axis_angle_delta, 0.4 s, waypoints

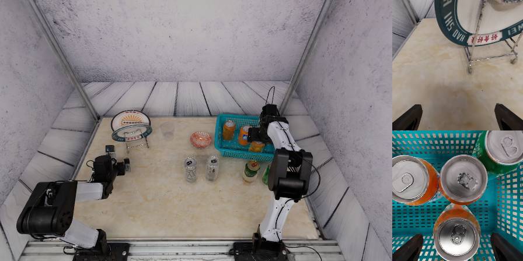R 465 -376 126, 41 -8 -91, -17 -99 1, 82. L 384 329 70, 86 12 -50, 11 -99 -6, 88. Camera -140 -64 884, 66 0 -75, 0 -100 -1

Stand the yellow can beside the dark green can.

right position: 0.2 -0.1 -2.8; rotation: 0.25 0.97 0.07 0.8; gripper: 8.3
left position: 0.0 0.0 0.0
